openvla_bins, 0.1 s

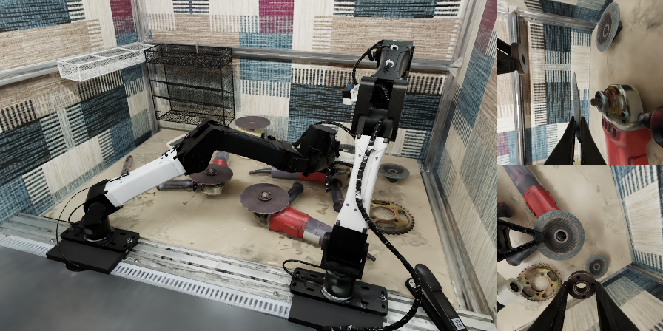R 371 -121 1009, -5 66 75, 65 -55 53, 38. L 282 -40 1044, 61 -17 77, -6 96 27, 8. Camera 600, -1 -88 -48

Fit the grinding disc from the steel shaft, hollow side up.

128 128 128 128 128 128 0 128 130 130 128 127 128 0
